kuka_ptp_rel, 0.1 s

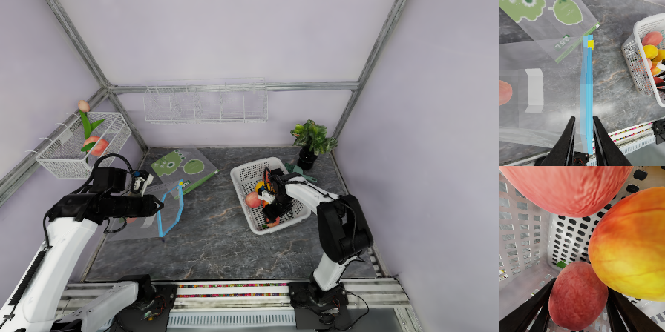R joints 20 102 68 -58 -14 -19, 269 -163 45, -13 22 -97, 59 -76 -26, 66. L joints 1 62 66 -67 15 -1, 245 263 215, 43 -26 -86, -8 -96 25, 21. Camera -52 -61 791, 64 -1 -77, -2 -100 0

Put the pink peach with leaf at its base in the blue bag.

R: PTP_REL {A1 -0.53, A2 -0.99, A3 2.85, A4 -5.80, A5 0.26, A6 -0.57}
R: GRIP(60.9)
L: GRIP(16.0)
